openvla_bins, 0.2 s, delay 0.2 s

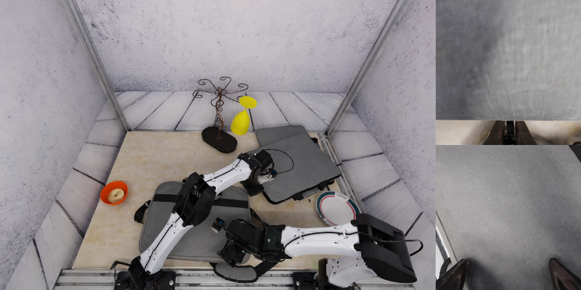R 32 353 773, -50 33 80, 51 -63 58, 86. L 154 203 949, 19 56 81, 40 71 -58, 10. Camera 876, 1 -66 -75

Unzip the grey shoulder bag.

128 128 129 129 129 129 243 127 128 129 127 128 128 0
